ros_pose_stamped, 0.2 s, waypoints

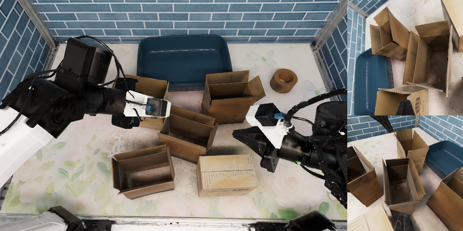R 203 -125 249, 44 79 -44, 88 -48 2, 0. L 270 73 264, 30 -68 -66, -85 12 -52, 0. Camera -2 10 715, 48 3 -88, 2 -100 -2
right_pose: {position: {x: 0.2026, y: -0.1255, z: 0.2494}, orientation: {x: -0.725, y: -0.438, z: -0.460, w: 0.265}}
right_gripper: {position: 0.0000}
left_pose: {position: {x: 0.2700, y: 0.0731, z: 0.2637}, orientation: {x: 0.525, y: -0.745, z: 0.403, w: 0.079}}
left_gripper: {position: 0.0000}

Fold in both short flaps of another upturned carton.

right_pose: {position: {x: 0.2185, y: -0.1172, z: 0.2474}, orientation: {x: -0.732, y: -0.430, z: -0.456, w: 0.268}}
left_pose: {position: {x: 0.2800, y: 0.0773, z: 0.2437}, orientation: {x: 0.489, y: -0.772, z: 0.396, w: 0.086}}
